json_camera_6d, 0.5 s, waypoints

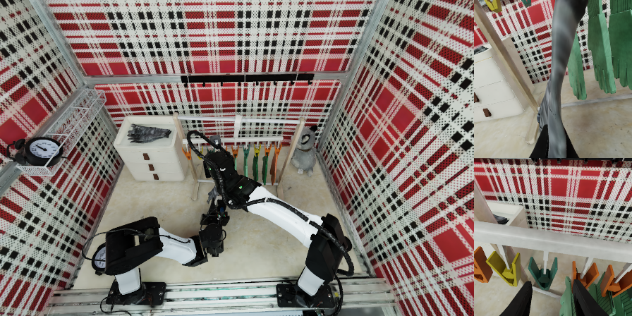R -80 -14 749, -25 -53 81, 97 -20 17, 41. L -90 173 816, -8 -73 68, 95 15 27, 6. Camera 885, 0 -67 -75
{"right": {"position": [-0.080, -0.014, 0.749], "rotation": [-0.066, -0.822, -0.565, 0.965, -0.195, 0.172], "gripper": 0.041}, "left": {"position": [-0.090, 0.173, 0.816], "rotation": [0.301, -0.663, -0.685, 0.950, 0.149, 0.274], "gripper": 0.006}}

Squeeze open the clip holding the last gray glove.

{"right": {"position": [-0.077, 0.011, 0.730], "rotation": [-0.082, -0.821, -0.565, 0.951, -0.234, 0.202], "gripper": 0.042}, "left": {"position": [-0.158, 0.155, 0.787], "rotation": [0.148, -0.700, -0.699, 0.971, -0.031, 0.238], "gripper": 0.000}}
